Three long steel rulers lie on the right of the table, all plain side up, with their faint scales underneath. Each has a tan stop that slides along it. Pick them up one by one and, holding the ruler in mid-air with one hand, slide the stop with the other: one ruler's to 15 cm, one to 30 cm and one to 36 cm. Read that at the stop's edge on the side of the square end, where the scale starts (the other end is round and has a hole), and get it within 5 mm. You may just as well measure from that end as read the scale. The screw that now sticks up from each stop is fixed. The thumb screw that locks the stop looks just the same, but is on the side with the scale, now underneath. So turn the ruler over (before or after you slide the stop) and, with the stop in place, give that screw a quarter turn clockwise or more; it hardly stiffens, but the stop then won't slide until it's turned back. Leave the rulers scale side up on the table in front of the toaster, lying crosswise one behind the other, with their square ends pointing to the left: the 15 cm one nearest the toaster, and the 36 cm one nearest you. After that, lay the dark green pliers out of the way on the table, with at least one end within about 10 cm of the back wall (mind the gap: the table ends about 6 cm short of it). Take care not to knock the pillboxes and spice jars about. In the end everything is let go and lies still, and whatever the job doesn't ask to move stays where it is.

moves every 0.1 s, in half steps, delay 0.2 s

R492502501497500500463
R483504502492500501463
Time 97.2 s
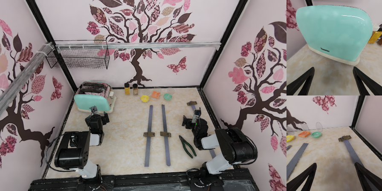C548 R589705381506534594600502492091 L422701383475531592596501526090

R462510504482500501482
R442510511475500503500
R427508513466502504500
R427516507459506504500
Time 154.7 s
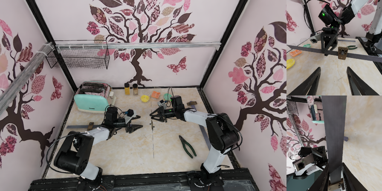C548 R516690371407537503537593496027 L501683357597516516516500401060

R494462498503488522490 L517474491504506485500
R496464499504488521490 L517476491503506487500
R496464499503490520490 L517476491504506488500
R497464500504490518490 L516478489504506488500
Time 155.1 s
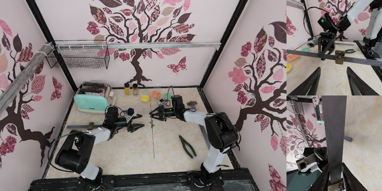C548 R516688372405531502531595496027 L504680357598510514514499401060

R498466496505490516490 L513482490504504491500
R498470496505490514490 L510488490503504492500
R499472494504490511490 L507492490504504495500
R499474494504490511490 L506496492504502495500
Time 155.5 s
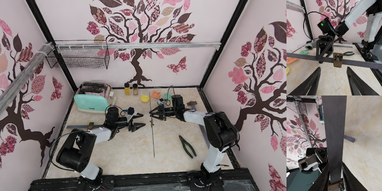C548 R515686373404527501527596496027 L505678357599507513513498401060

R499476494504492508490 L506498492505502496500
R500478497504494508490 L506498492
R498482499504496505490 L505498494
R500486500 L502496497
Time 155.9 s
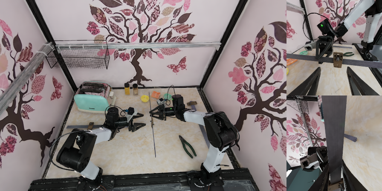C548 R515685372403524499524597497027 L505677356599505512512499401060

R499490502
R500492503
R500494503
R500494503
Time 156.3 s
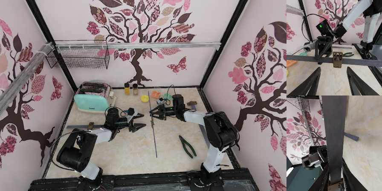C548 R515684372403522497522598498027 L506676355599504512512500401060

R500494503
R499494502
R499494502
R499496502
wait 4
L507498500497504500500
L517494501498508499500
L533486503498514499500
L542476504500518497500
